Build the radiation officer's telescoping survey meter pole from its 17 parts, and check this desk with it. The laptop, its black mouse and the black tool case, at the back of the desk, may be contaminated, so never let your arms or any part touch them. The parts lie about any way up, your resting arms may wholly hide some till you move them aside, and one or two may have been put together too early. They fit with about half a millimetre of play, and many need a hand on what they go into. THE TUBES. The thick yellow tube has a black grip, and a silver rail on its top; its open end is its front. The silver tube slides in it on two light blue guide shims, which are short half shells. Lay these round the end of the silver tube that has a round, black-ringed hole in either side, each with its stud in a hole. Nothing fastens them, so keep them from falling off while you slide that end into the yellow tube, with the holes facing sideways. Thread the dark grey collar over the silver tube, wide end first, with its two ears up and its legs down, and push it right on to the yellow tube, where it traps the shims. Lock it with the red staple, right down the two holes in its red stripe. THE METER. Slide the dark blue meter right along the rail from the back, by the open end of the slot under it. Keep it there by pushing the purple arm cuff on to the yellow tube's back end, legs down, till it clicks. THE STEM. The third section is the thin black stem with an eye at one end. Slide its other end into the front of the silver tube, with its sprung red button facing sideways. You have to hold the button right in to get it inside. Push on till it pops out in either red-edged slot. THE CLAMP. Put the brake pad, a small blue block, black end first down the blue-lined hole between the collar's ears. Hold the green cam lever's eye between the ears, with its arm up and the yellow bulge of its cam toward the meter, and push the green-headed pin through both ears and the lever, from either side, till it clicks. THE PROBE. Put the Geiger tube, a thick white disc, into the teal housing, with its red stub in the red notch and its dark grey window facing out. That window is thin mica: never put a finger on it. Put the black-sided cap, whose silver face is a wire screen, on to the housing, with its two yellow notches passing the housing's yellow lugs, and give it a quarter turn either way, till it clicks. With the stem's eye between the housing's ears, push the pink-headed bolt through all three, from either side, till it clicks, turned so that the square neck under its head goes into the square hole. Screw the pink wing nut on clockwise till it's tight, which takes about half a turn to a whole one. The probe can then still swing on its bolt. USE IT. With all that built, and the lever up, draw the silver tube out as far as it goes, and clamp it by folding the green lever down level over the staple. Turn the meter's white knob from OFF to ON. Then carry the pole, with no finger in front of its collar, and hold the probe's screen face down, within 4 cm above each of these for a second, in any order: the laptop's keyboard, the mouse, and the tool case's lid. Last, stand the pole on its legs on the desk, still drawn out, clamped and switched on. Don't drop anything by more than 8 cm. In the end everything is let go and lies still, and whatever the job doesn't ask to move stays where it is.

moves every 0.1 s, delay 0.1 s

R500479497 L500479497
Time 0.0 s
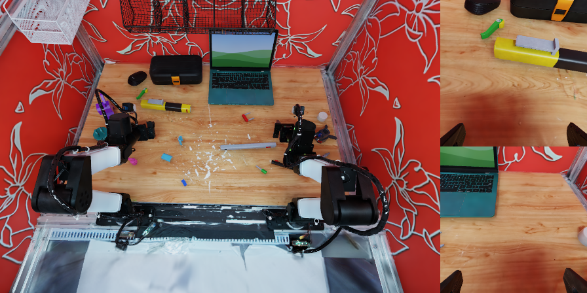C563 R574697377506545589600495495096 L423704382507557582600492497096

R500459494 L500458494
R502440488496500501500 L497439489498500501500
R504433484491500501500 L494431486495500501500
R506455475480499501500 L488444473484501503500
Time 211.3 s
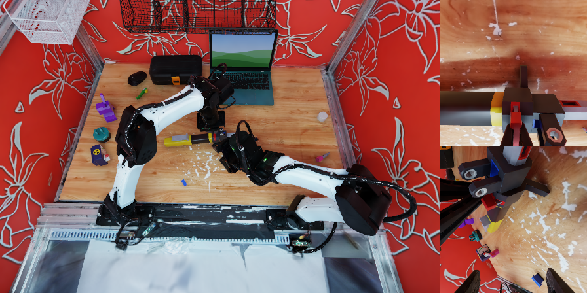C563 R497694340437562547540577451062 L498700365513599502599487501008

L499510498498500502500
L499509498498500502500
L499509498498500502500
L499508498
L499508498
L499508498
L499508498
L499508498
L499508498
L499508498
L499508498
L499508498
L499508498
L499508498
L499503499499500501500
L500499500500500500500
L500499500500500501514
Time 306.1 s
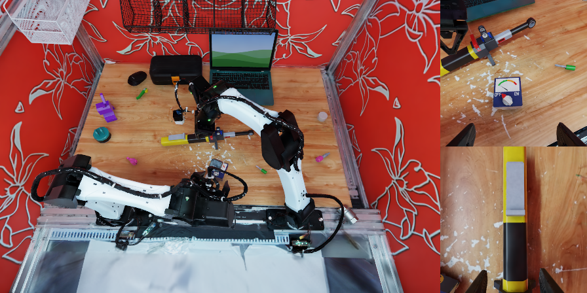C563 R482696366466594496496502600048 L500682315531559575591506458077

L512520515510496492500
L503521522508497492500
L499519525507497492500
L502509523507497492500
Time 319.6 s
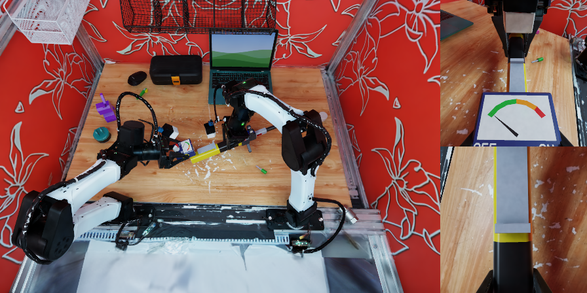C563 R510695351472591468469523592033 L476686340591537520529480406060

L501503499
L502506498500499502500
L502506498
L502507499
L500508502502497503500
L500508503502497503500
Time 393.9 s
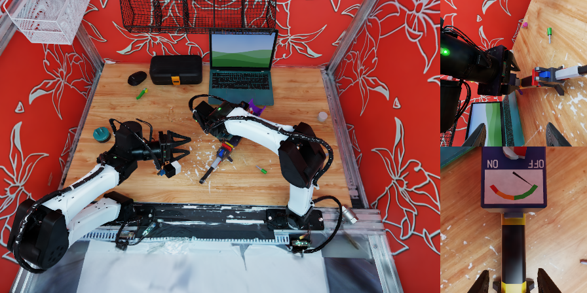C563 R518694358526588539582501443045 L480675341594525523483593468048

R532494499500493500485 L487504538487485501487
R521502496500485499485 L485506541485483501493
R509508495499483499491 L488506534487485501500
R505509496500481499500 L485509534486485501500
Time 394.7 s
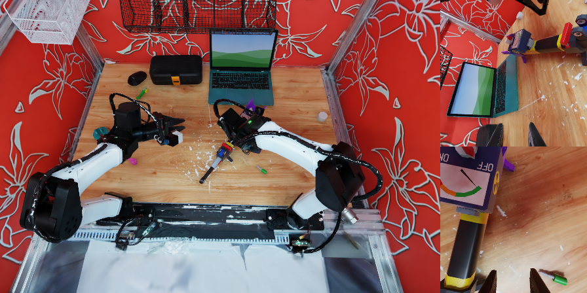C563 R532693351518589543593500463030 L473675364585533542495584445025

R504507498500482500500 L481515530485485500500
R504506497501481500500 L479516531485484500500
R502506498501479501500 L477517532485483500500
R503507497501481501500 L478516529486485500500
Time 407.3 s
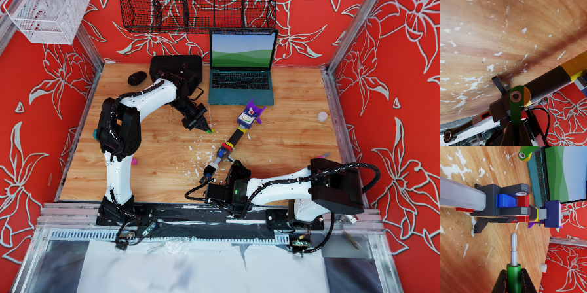C563 R521695335508546588527414543012 L496694362560574471575459551007

R500496503503500499500 L519456466474485503500
R499497502 L518456465474485504500
R499498501 L516457466474486504500
L510463473480489502500
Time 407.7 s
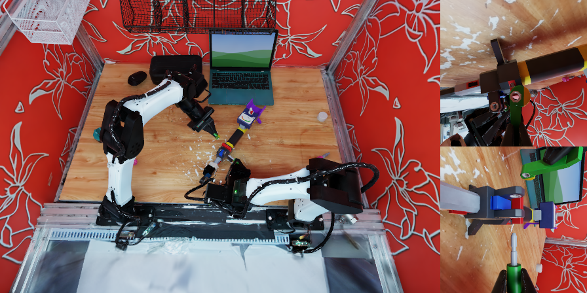C563 R521694336509543590526412540012 L502688354560571462569478569007

L508466475482490502500
L507468476483491502500
L507469476484492502500
L507470478487494501500
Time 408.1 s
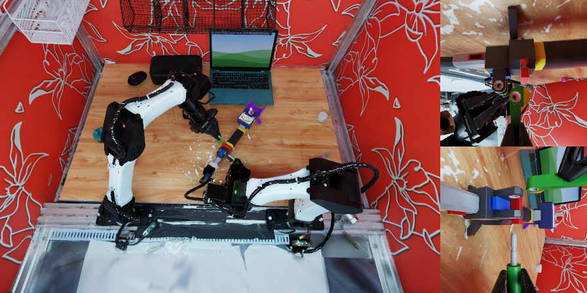C563 R521694336509543590526412540012 L505684348560567456563494577007

L504475484491496499500
L501480488494497498500
L500484490496498497500
L500487490496498497500
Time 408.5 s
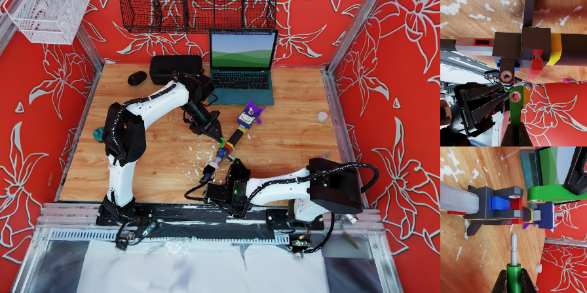C563 R521694336509543590526412540012 L506683346559566454560502580007

L500490491497499497500
L500490492497499497500
L500488492498500497500
L500487492498500497500
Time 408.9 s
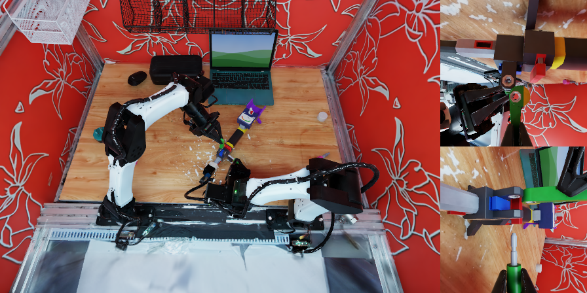C563 R521694336509543590526412540012 L506685345560565453559503580007

L499486491498500497500
L499486491498500497500
L499486491498500498500
L499486491
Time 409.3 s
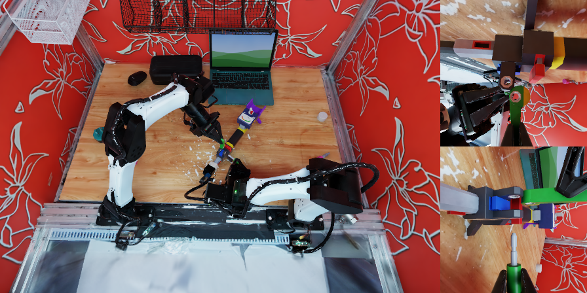C563 R521694336509543590526412540012 L507685345560565453559502580007

L499486492
L499489493
L499494495
L499498497
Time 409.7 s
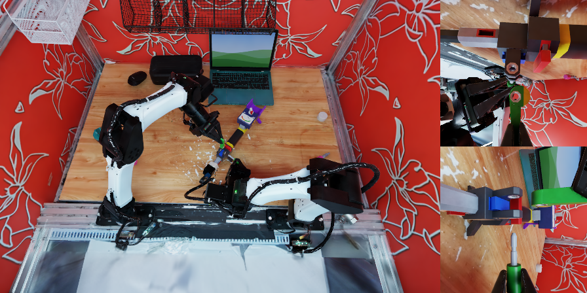C563 R521694336509543590526412540012 L506681344561564453560502580007

hold
hold
hold
hold
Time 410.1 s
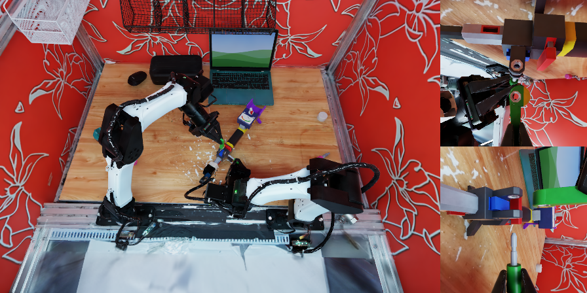C563 R521694336509543590526412540012 L506681343561563452559503580007

L500502500501499499500
L501504500501499498500
L501505500502499497500
L504503503504499495500
L504501504504499495500
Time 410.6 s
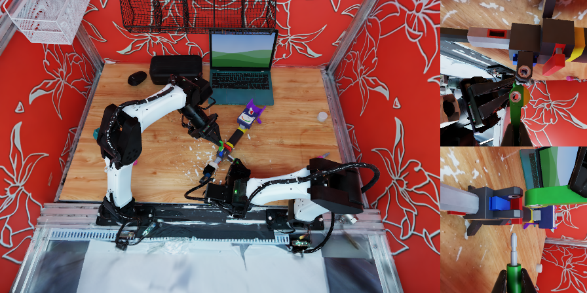C563 R521694336509543590526412540012 L505683342561562452559505581007

L504499505504499496500
L504498505503500497500
L503499505503500498500
L503499504502500498500
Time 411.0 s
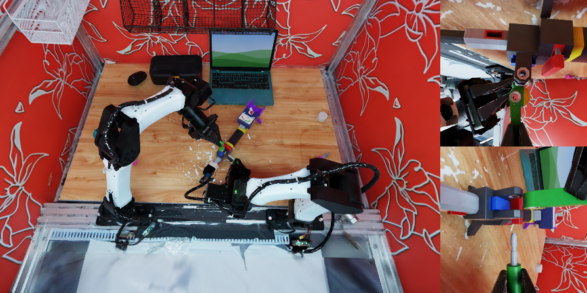C563 R521694336509543590526412540012 L506683342563562453558502581007

L503499504
L502499503
L501499502
hold
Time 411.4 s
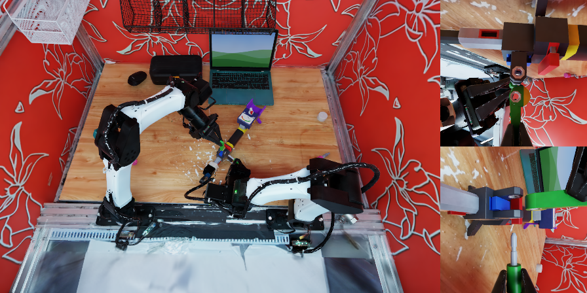C563 R521694336509543590526412540012 L506683342564561454558501581007

hold
L500500501
L500501501
hold
L500502501
L500503501
L500503501
L500504500
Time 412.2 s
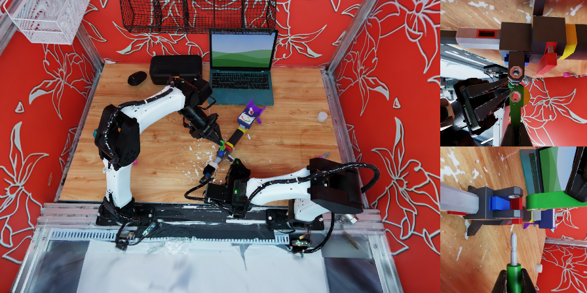C563 R521694336509543590526412540012 L507683343564561454558500581007

L500505500
L499506500
L499507499
L499508499
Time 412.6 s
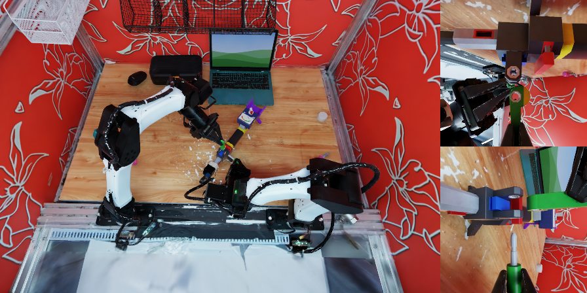C563 R521694336509543590526412540012 L507683343565561455558499581007

L498509498
L498510498
L498511497
L498509498
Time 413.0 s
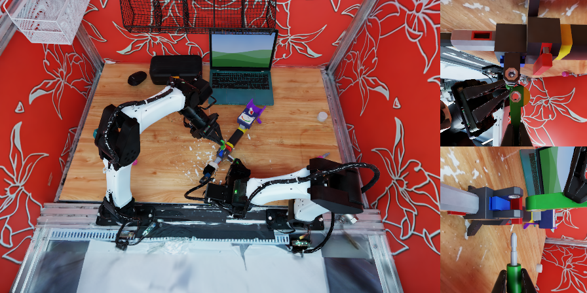C563 R521694336509543590526412540012 L507683343565561455558498581007

L498509498
L498508498
L498508497
L498508497
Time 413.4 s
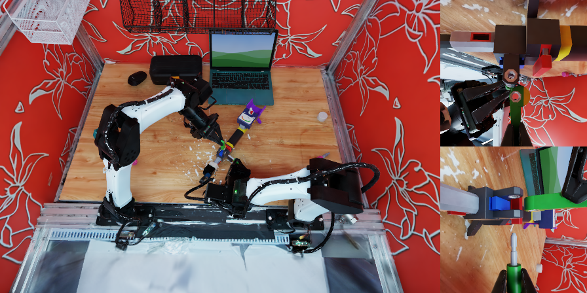C563 R521694336509543590526412540012 L507684343565561455558498581007

L498507498
L498506498
L498506499
L498506499
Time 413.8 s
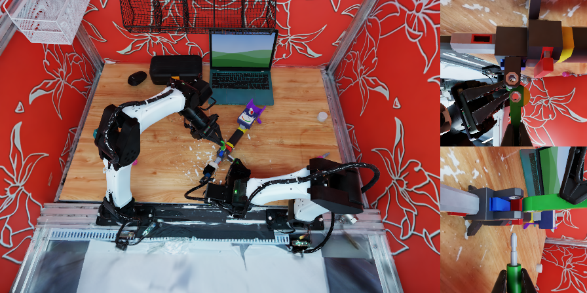C563 R521694336509543590526412540012 L507684343565561455558498581007

L498506499
L498505499
L498505499
L498504499
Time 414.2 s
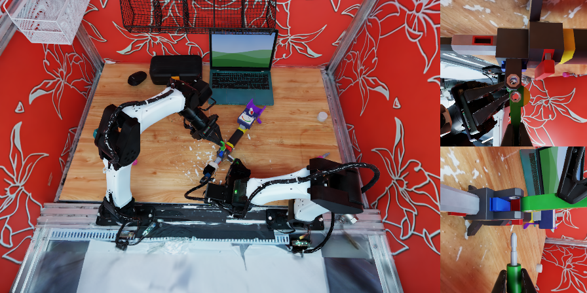C563 R521694336509543590526412540012 L507685343565561454558499581007

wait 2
L500504500
L500506500
L500508500
L500511500
L499510500
L500508500
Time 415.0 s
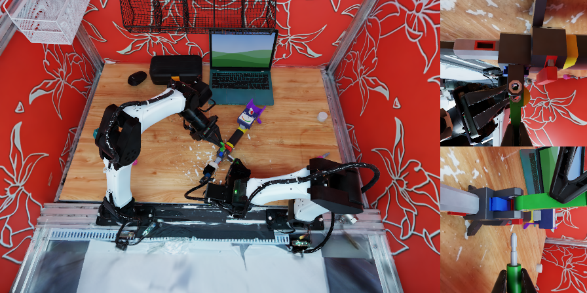C563 R521694336509543590526412540012 L506687342564561454558500581007

L502502502
L502499503
L502499503
L502499502
L502499502
L502499502
L502499502
L502499502
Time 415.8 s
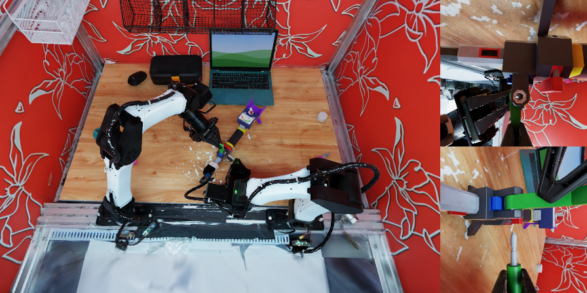C563 R521694336509543590526412540012 L506688342564561453558502581007

L501499502
L501499501
hold
hold
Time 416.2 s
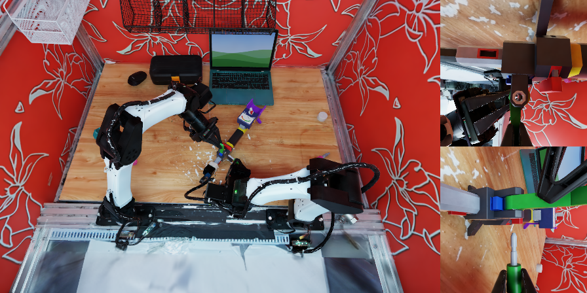C563 R521694336509543590526412540012 L506688342564561454558501581007

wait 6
L501499501
L502499501
L502499501
L501499501
L501498501
L501498501
L501498501
L501498501
L501498501
L501498501
L501498501
L501498501
hold
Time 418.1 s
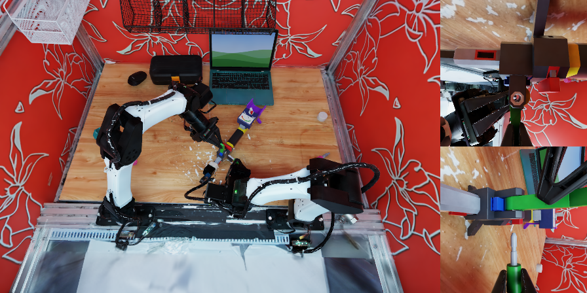C563 R521694336509543590526412540012 L507688343564562454558500581007

hold
hold
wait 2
R498500503501497501500
R496500505502495503500
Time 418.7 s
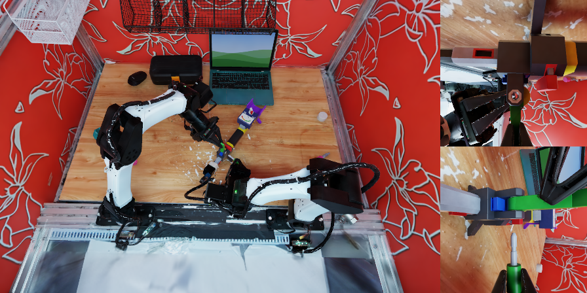C563 R521694336509543590526412540012 L507688343564562454559499581007

R494500507503492504500
R489499508504490505500
R487498506503492504500
R486496503502494504500
